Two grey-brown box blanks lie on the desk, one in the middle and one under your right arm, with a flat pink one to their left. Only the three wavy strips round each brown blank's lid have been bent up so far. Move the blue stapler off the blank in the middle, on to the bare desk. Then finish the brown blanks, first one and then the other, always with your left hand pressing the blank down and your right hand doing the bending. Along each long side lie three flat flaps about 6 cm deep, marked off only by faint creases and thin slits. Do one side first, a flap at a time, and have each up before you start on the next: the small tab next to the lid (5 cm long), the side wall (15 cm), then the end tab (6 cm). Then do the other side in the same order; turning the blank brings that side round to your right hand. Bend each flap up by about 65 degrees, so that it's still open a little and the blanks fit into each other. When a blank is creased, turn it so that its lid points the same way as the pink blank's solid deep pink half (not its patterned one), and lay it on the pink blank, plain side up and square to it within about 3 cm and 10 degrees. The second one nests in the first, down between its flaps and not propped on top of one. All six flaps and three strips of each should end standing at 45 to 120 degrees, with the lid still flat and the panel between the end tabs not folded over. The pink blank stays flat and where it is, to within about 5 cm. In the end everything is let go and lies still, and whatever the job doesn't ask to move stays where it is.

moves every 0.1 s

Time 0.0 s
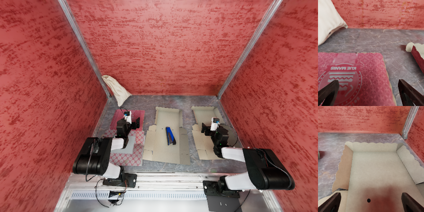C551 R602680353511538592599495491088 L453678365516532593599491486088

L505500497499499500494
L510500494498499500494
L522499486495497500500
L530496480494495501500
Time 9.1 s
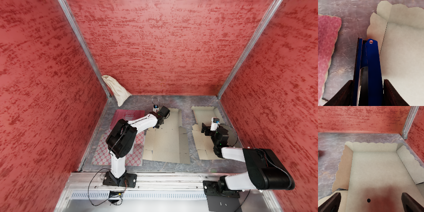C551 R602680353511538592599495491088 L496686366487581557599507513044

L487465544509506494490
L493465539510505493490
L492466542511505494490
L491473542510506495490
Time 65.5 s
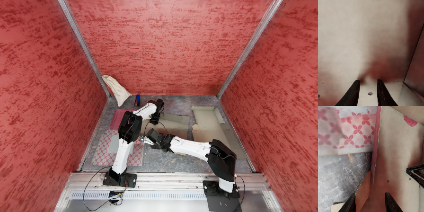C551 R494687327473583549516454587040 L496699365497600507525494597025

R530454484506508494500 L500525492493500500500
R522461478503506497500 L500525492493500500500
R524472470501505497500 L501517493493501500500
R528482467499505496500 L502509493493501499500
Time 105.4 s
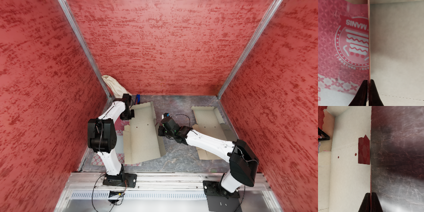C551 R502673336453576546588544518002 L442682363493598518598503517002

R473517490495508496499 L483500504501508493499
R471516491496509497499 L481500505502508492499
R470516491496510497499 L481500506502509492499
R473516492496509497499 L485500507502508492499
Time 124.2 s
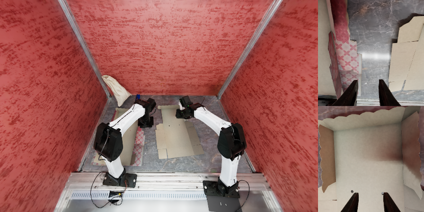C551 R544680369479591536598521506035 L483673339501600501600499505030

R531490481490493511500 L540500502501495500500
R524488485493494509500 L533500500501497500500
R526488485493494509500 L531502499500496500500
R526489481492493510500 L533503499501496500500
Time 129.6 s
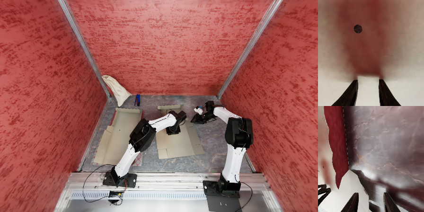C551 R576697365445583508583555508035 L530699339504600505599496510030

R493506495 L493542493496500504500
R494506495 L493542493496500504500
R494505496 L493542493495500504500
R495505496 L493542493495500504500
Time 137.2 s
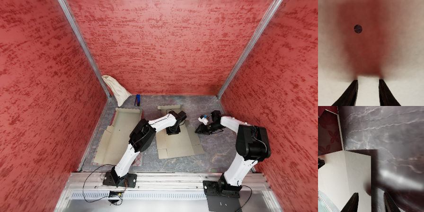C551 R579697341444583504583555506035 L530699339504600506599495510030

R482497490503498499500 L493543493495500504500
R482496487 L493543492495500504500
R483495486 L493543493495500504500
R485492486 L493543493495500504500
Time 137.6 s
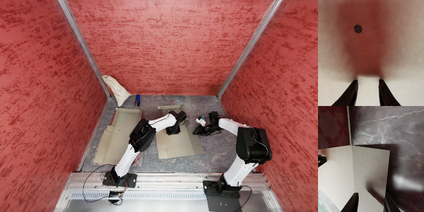C551 R575697338445583504583555509035 L530699339504600506599495510030

R487488488 L493543493495500504500
R485481488 L493543493495500504500
R482474487 L493543493495500504500
R477468487499500503500 L493543493495500504500
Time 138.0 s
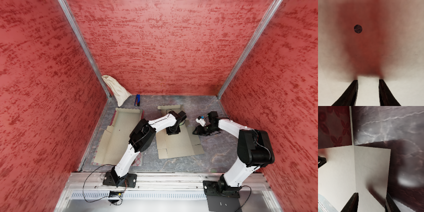C551 R574695338448585507586551509035 L530699339504600506599495510030

R472465486499499504500 L493543493495500504500
R468466485498499505500 L493543492495500504500
R466467486498499506500 L493543493495500504500
R479466494500501504500 L493543493495500504500
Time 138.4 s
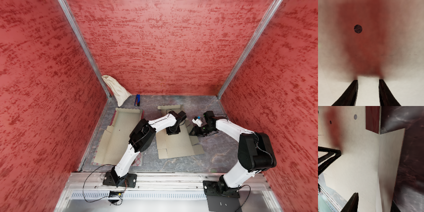C551 R565691333446584500584554509036 L530699339504600506599495510030

R490464503503503502500 L493543493495500504500
R501460506505503502500 L493543492495500504500
R506457505506502501500 L493543493495500504500
R515455497505501501500 L493543493495500504500
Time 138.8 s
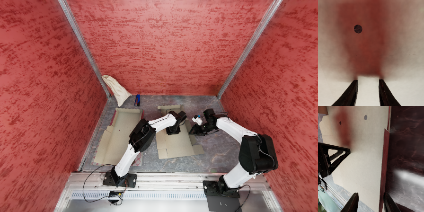C551 R564684333445584500584555507036 L530699339504600506599495510030

R522454489505500501500 L493543493495500504500
R528463477505500501540 L493543493495500504500
R528472468504499500540 L493543492495500504500
R521480469504498500529 L493543493495500504500
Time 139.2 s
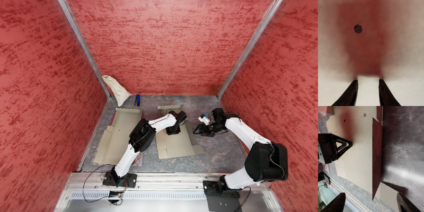C551 R572676327445583501583555506076 L530699339504600506599495510030

R518495466502497500509 L493543493495500504500
R516507466502497500505 L493543493495500504500
R515509470503497500500 L493543493495500504500
R511513477505497500500 L493543492495500504500
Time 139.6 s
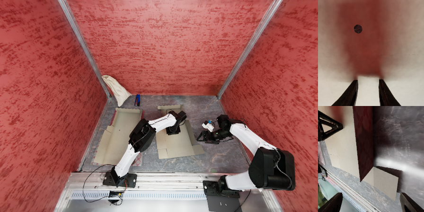C551 R577681316444583496583556504083 L530699339504600506599495510030

R508515486507497500500 L493543492495500504500
R506516491507498499500 L493543493495500504500
R504514499508499499500 L493543493495500505500
R503511505509499499500 L493543493495500505500
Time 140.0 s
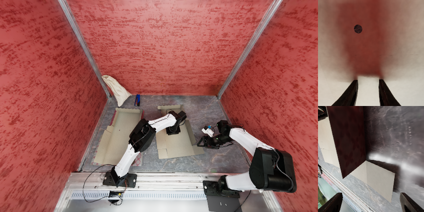C551 R578687311444583494583556505083 L530699339504600506599495510030

R502510507509499499500 L493543493495500505500
R502507507508500499500 L493543493495500504500
R501507506506500499500 L493543492495500504500
R500506505506500499500 L493543493495500504500
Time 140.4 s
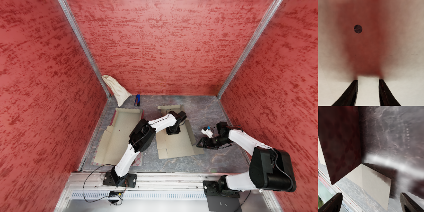C551 R578691311444583496583556507083 L530699339504600506599495510030

R499506504505500499500 L493543493495500505500
R500503504505501499500 L493543493495500505500
R499503504505501499500 L493543493495500504500
R498504504504501499500 L493543493495500505500
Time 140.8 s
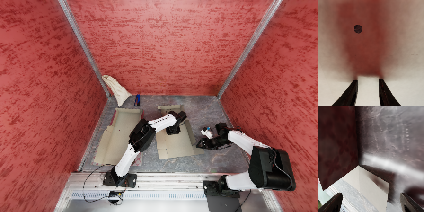C551 R578693311445583497583555508083 L530699339504600506599495510030

R498503503504501499500 L493543493495500505500
R499501504504501500500 L493543493495500504500
R500499504504501500500 L493543493495500504500
R500499504504501500500 L493543493495500505500
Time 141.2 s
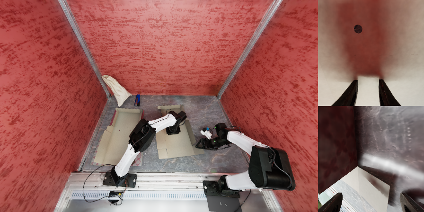C551 R577694311445583497583555507083 L530699339504600506599495510030

R500499504504501500500 L493543492495500505500
R500499504504501500500 L493543493495500504500
R500499503504500500500 L493543493495500505500
R500499503504500500500 L493543492495500504500
R500499503504500500500 L493543493495500504500
R500499504504500500500 L493543493495500504500
R499499503504500500500 L493543493495500504500
R497499502504500500500 L493543492495500505500
R494498499504500500500 L493543493495500504500
R490498497504500500500 L493543493495500504500
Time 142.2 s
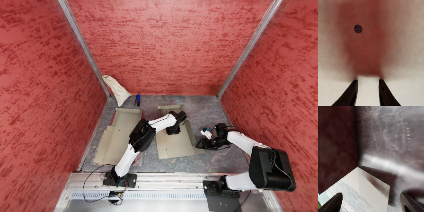C551 R577694311445583498583555507083 L530699339504600506599495510030

R486498493503500500500 L493543493495500504500
R483497491 L493543493495500505500
R483495489 L493543493495500504500
R484493489 L493543493495500504500
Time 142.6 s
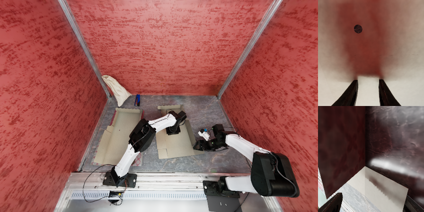C551 R572694308446584498583554510083 L530699339504600506599495510030

R486488491 L493543493495500504500
R488483494 L493543493495500504500
R486476496 L493543493495500505500
R482473495 L493543493495500504500
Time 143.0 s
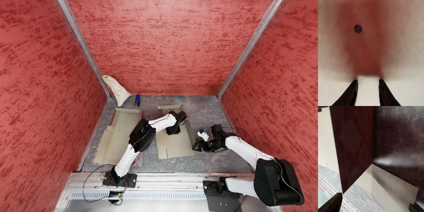C551 R569692307447585500585553509083 L530699339504600506599495510030

R478470494 L493543493495500504500
R476469495500501503500 L493543493495500504500
R481470500501502502500 L493543493495500505500
R484471502502503501500 L493543493495500504500
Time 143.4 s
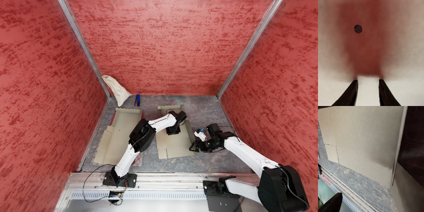C551 R562686305446584497583554510084 L530699339504600506599495510030

R493471504502503501500 L493543493495500504500
R500470504503503501500 L493543493495500504500
R508466507503503501500 L493543493495500504500
R514463508503502501500 L493543493495500505500
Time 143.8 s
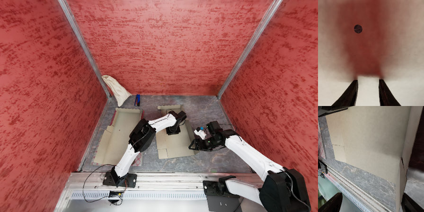C551 R562679306445584497583555508084 L530699339504600506599495510030

R518463509505499499461 L493538493495500505500
R518466507506496497461 L494534494495500504500
R514475502508491494474 L495519496495500504500
R512482500510488491494 L497504498495500504500
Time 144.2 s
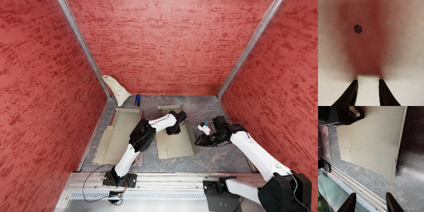C551 R565671309446584499584553513041 L530699339503600505599496510030

R510489499509490492500 L497503498495500504500
R508491500510489491500 L495490503497500503500
R506491502512489490500 L493476508
R505490503514487489500 L493464512501500500500
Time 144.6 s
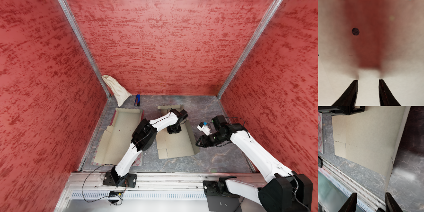C551 R567671308452588498585547524040 L531695341502600504599497510030

R504489504515487488500 L485461518502500501515
R505488505516487488500 L476465522502500502515
R505487506517487488500 L472466525503500502508
R505488506517487489500 L469473529504501502500
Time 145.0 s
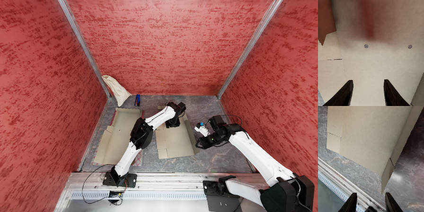C551 R567671307461592500585536539040 L527685349503600508599496512045

R505488507518487489500 L468478532505501502500
R504488509518487489500 L469481534505502502500
R504488509516491492500 L478484525504502501500
R504489509516491492500 L479493526504503501500
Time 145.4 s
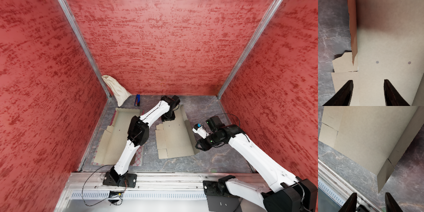C551 R567670307469595503581525552040 L519680360503599514599496514045

R504489510517490491500 L477504527504503501500
R503490508517489490500 L476509531504503501500
R504492508517488489500 L477517531505502501500
R505493508517488489500 L481522528505502501500
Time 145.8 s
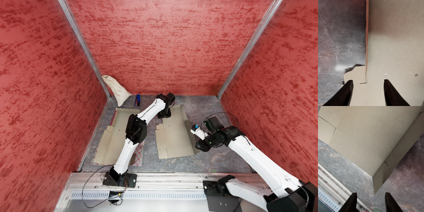C551 R566670308476596510576513564040 L512682367501599516599497514045

R505494507516488490500 L487525522504502501500
R506493507514492493500 L494516516504503500500
R505493508514493493500 L498514512504503499500
R504492508514492493500 L498514509503502499500
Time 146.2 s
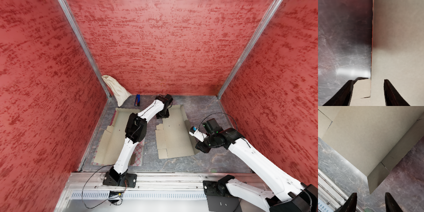C551 R566670308481597515569502572040 L510689371501598518599497512045

R503492508514492493500 L498514508503501499500
R504492508513493494500 L497511508
R504492508512494495500 L497510508
R504492508514492493500 L497509507
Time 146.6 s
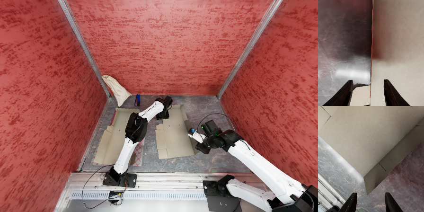C551 R566670308485597519563494577040 L510692371501598519599497512045

R503491508516489491500 L497508507
R503491508516489491500 L496509505
R503491509518488490500 L496508504
R503491510519486489500 L496506503
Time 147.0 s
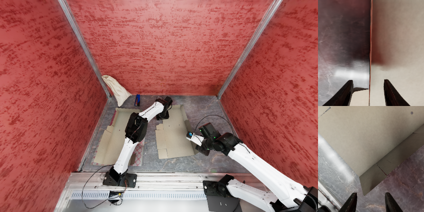C551 R566671308491596526551482584040 L510694372502598520599496512045

R503491510519487490500 L496504504
R503489511518489491500 L496503503
R504489512515493494500 L495503503
R503488511513496496500 L495503503
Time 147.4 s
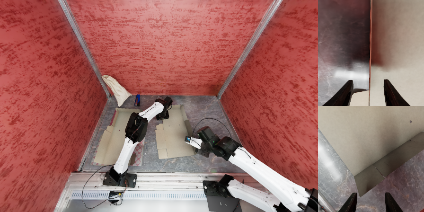C551 R565671308494594534538471588040 L510694372502598520599496512045

R503488510510499498500 L496503503
R502489509509500500500 L498501502
R502489508508500501500
R502489508508501501500
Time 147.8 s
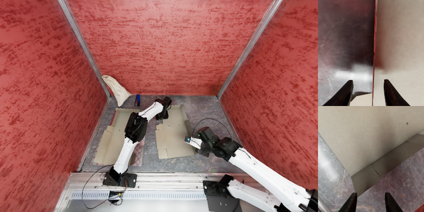C551 R565670309495593538537467587040 L509695373502598521599496511045

R502491506506501501500
R502495505504501500500
R501498502
hold
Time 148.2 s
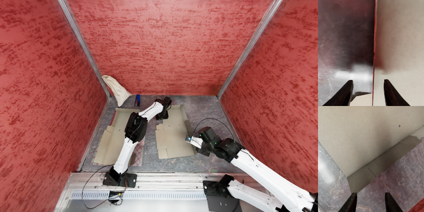C551 R566668311495591542537463585040 L509695373502598521599496511045

hold
hold
hold
L503499502500501500479
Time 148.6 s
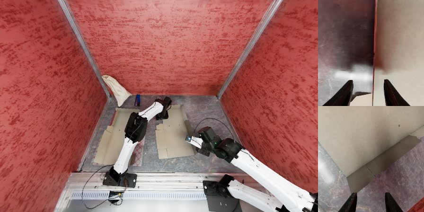C551 R566668311495591542537463585040 L509695373502598521599496511040

L506499504500501500479
L506499504500501500465
L504499503500501500475
L502498500499501500493
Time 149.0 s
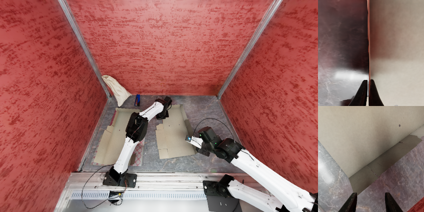C551 R566668311495591542537463585040 L510696374502598521599496511002

L501497500
L501497500
L501497500
L500496498500498499499
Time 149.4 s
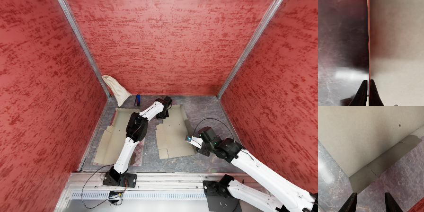C551 R566668311495591542537463585040 L510695374501598520599496511002

L499496496500496499499
L496495490500490498499
L493493484500484497499
L492489478501478496499
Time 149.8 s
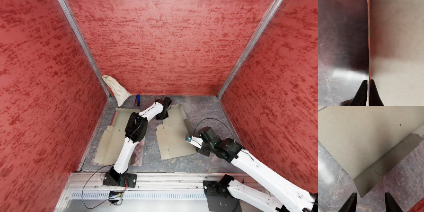C551 R566668311495591542537463585040 L509696372501598521598495518002

L493488473502474495499
L497488470503471494499
L501488469503470494499
L505488471505469493499
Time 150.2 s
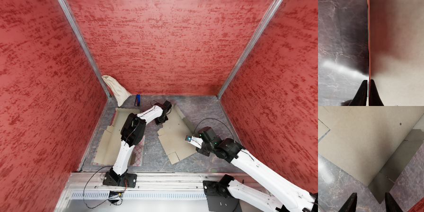C551 R566668311495591542537463585040 L507696362498598520591494542002

L506488472506468493499
L506487473506468493499
L508487473506468493499
L507488473506468494499
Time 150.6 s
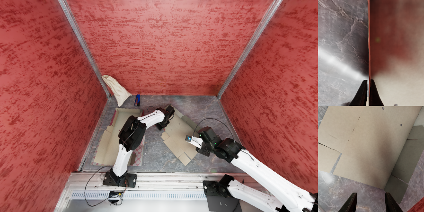C551 R566668311495591542537463585040 L509696354495598522578491561002

L505488476506469495499
L503488482506474495499
L500489486505477496499
L499489488505480497499
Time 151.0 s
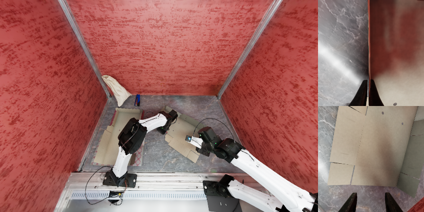C551 R566668311495591542537463585040 L511696347492597523562487577002

L498490488504482497499
L498490488503484498499
L497490489503487498499
L497491489502488499499
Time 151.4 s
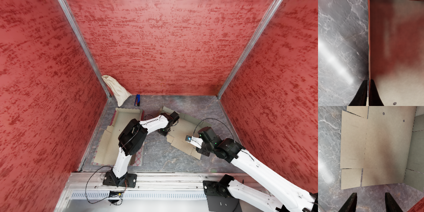C551 R566668311495591542537463585040 L512696345490597524551484585002

L495491489502488499499
L495492488502489499499
L495492490502491499499
L495491491501493500499
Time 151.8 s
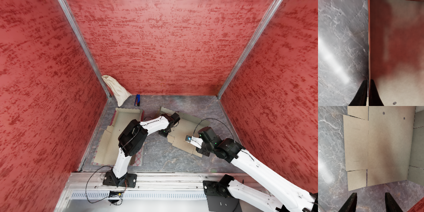C551 R566668311495591542537463585040 L512696343488596524543483589002

L495492493501495500499
L495492494501497500499
L495492494
L495492494
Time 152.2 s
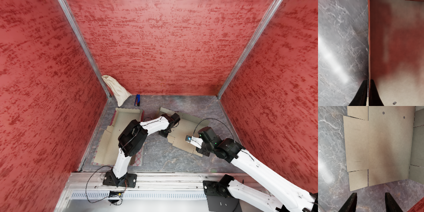C551 R566668311495591542537463585040 L512696342488596524541483590002

L495492496
L497493498
L498495500
L498498500
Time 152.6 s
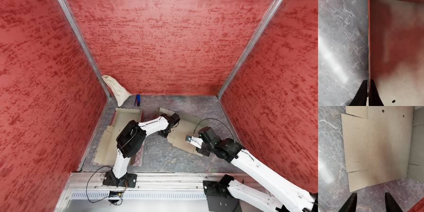C551 R566668311495591542537463585040 L511694341488596525540482590002

hold
hold
hold
hold
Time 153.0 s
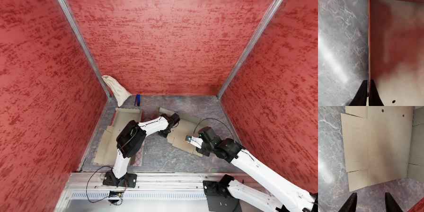C551 R566668311495591542537463585040 L511694341488596525540482590002

L500499501500500500539
L500498500500500500539
L500490499500500500524
L500483498
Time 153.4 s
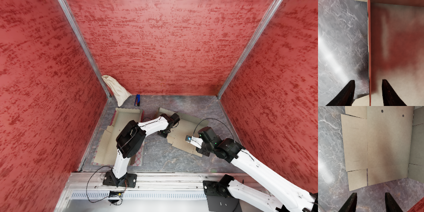C551 R566668311495591542537463585040 L510693340486596524540483590040

L502472499
L505462500500500497500
R500500501 L513463510501501495500
R499501501 L518469517500501493500
